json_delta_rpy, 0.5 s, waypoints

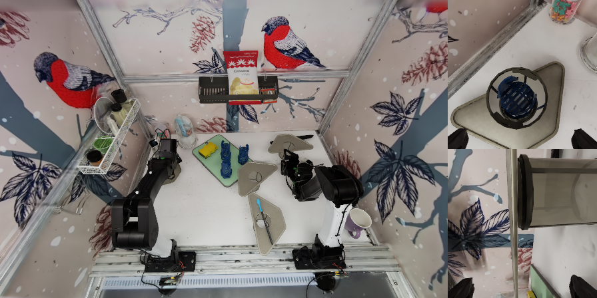R 468 -250 96, 98 17 -12, -12 -2 -99, 77. L 397 374 168, 57 44 -69, 62 -78 1, 88. Camera -131 70 880, 65 1 -76, -1 -100 -2

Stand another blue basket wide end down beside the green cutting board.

{"right": {"position": {"x": 0.0, "y": -0.1, "z": 0.1}, "rotation": {"roll": 0.0, "pitch": 0.1, "yaw": 0.1}}, "left": {"position": {"x": 0.8, "y": -116.6, "z": -0.2}, "rotation": {"roll": -6.2, "pitch": 13.1, "yaw": -45.5}, "grip": 0.95}}
